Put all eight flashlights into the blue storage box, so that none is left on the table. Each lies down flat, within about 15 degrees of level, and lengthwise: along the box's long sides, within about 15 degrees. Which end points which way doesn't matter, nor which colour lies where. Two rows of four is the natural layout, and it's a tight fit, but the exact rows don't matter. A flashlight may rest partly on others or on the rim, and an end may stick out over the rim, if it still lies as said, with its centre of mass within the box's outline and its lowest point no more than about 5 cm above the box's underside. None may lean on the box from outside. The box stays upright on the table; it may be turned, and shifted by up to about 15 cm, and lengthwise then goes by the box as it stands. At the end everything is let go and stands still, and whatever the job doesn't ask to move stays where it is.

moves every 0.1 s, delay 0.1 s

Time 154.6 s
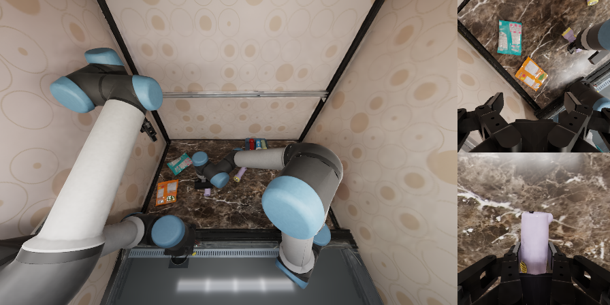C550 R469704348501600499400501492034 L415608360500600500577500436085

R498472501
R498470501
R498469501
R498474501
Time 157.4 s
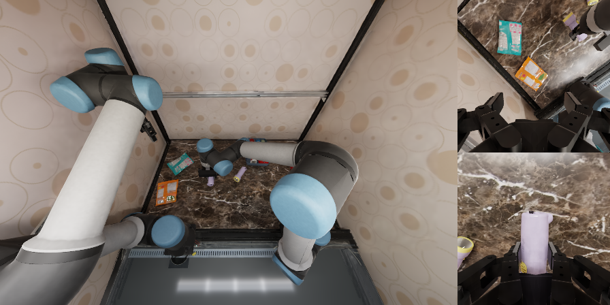C550 R479694367501600500400501495034 L415608360500600500577500436085

R573501587500505501490
R600502601500505501490
R579501576500504500490
R605501586500505500490
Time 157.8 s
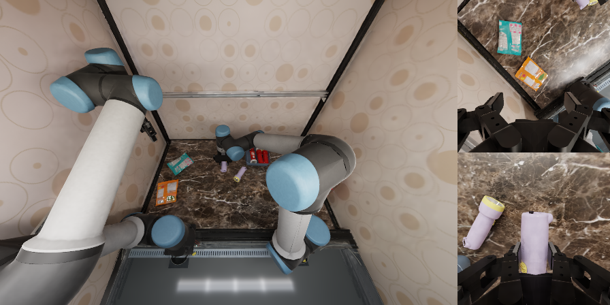C550 R499694390500600500400500499034 L415608360500600500577500436085

R582501564500504500490
R601501568500504500490
R605501563500504500490
R595501552500504500490
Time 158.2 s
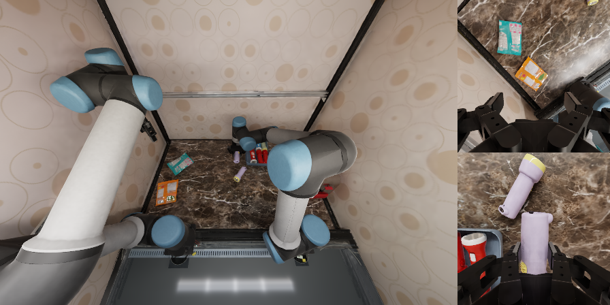C550 R522695407500600500400500503034 L415608360500600500577500436085

R571501537500503500490
R545500522
R525500512
R512500506
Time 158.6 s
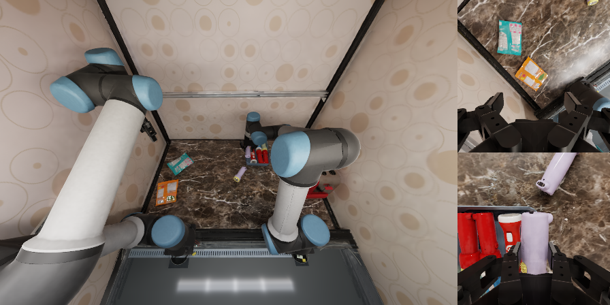C550 R538695415500600500400500505034 L415608360500600500577500436085

R506500503
R503500502
R502499501
hold
